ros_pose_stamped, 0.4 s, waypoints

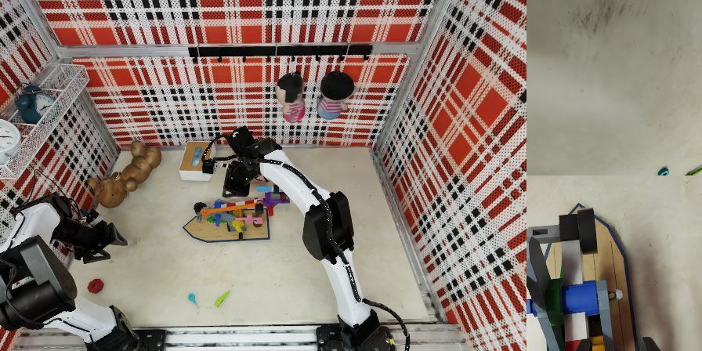R 391 48 179, 8 56 -83, 100 -7 5, 28. L 232 374 109, 9 -38 -92, 46 -80 38, 58. Camera -133 -64 879, 64 0 -77, -1 -100 -1
right_pose: {position: {x: 0.3909, y: 0.0476, z: 0.1794}, orientation: {x: -0.694, y: -0.658, z: -0.231, w: 0.182}}
right_gripper: {position: 0.0285}
left_pose: {position: {x: 0.2322, y: 0.3745, z: 0.1091}, orientation: {x: 0.949, y: 0.244, z: -0.002, w: 0.201}}
left_gripper: {position: 0.0583}

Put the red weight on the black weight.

right_pose: {position: {x: 0.3910, y: 0.0479, z: 0.1792}, orientation: {x: -0.693, y: -0.658, z: -0.231, w: 0.181}}
right_gripper: {position: 0.0288}
left_pose: {position: {x: 0.2049, y: 0.3938, z: 0.1002}, orientation: {x: 0.947, y: 0.280, z: -0.033, w: 0.154}}
left_gripper: {position: 0.0586}
